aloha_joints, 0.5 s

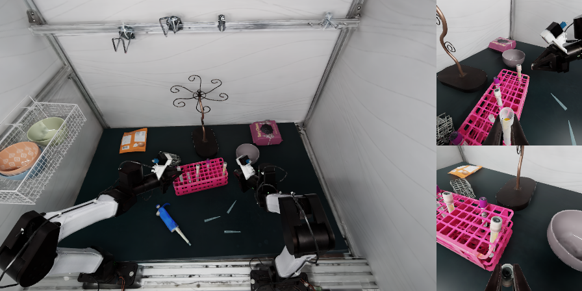R joints 8 95 35 33 -31 -12, 391 -156 93, 66 63 -40, 67 -74 -4, 15. L joints -23 77 34 24 28 8, 329 82 176, 59 -76 -28, -79 -62 2, 11. Camera -112 -110 876, 64 5 -77, 6 -100 -1
[-0.399, 1.343, 0.588, 0.425, 0.482, 0.148, 0.12, 0.148, 1.655, 0.604, 0.572, -0.548, -0.210, 0.16]

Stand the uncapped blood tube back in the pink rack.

[-0.414, 1.439, 0.533, 0.627, 0.291, 0.088, 0.00, 0.103, 2.052, 0.584, 1.049, -0.545, -0.233, 0.00]
